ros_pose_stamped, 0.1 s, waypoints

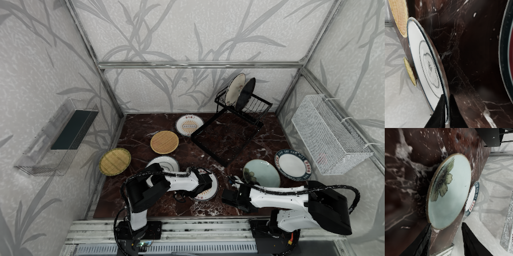R 169 -244 71, 61 -51 -61, 48 -38 79, 43. L 213 164 40, 48 56 -67, -44 -51 -74, 5. Camera -120 65 883, 64 0 -77, -1 -100 0
right_pose: {position: {x: 0.1689, y: -0.2444, z: 0.0710}, orientation: {x: 0.810, y: 0.385, z: 0.186, w: 0.401}}
right_gripper: {position: 0.0433}
left_pose: {position: {x: 0.2128, y: 0.1642, z: 0.0402}, orientation: {x: -0.858, y: 0.316, z: -0.140, w: 0.379}}
left_gripper: {position: 0.0050}

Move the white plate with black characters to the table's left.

right_pose: {position: {x: 0.1688, y: -0.2436, z: 0.0705}, orientation: {x: 0.812, y: 0.382, z: 0.185, w: 0.400}}
right_gripper: {position: 0.0444}
left_pose: {position: {x: 0.2124, y: 0.1645, z: 0.0411}, orientation: {x: -0.860, y: 0.312, z: -0.138, w: 0.379}}
left_gripper: {position: 0.0000}
